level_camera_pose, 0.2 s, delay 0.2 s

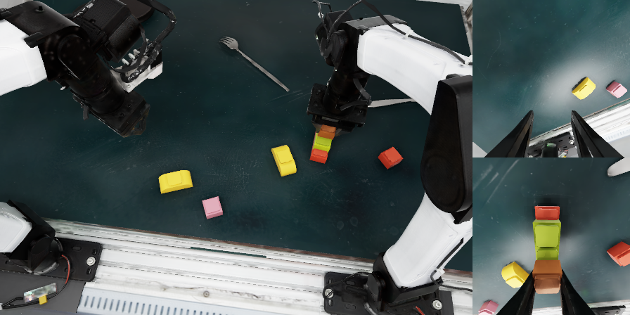R 188 637 389, 1 100 0, 96 0 -27, 30. L -188 566 361, 11 98 15, 80 0 -59, 54. Camera 700, 1 89 45, 100 -1 0
R547659347501600500596500473030 L453642340511598515580500441054

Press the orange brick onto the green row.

R547665346502600493596496473000
